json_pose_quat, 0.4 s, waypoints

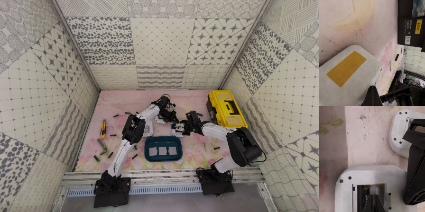R 312 -134 57, 39 44 -81, 92 -12 37, 4. L 368 -134 65, -27 -77 -58, -27 -52 81, 0. Camera -110 63 902, 60 -7 -80, -9 -100 2
{"right": {"position": [0.312, -0.134, 0.057], "rotation": [0.023, -0.682, -0.663, -0.306], "gripper": 0.004}, "left": {"position": [0.368, -0.134, 0.065], "rotation": [0.455, 0.869, -0.185, -0.059], "gripper": 0.000}}

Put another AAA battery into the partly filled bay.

{"right": {"position": [0.304, -0.134, 0.027], "rotation": [0.053, -0.689, -0.669, -0.273], "gripper": 0.003}, "left": {"position": [0.368, -0.130, 0.055], "rotation": [0.437, 0.880, -0.173, -0.063]}}
